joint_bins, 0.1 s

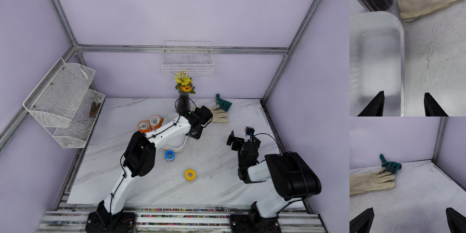R joints 6 93 17 66 19 4, 383 -312 121, 96 -22 -18, -22 -97 -1, 95. L joints -47 133 123 -60 -21 -24, 406 -41 116, 47 1 -89, -28 -95 -16, 51. Camera -139 36 880, 65 0 -76, 1 -100 0

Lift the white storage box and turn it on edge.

128 128 128 128 128 128 254 128 127 128 129 127 128 133
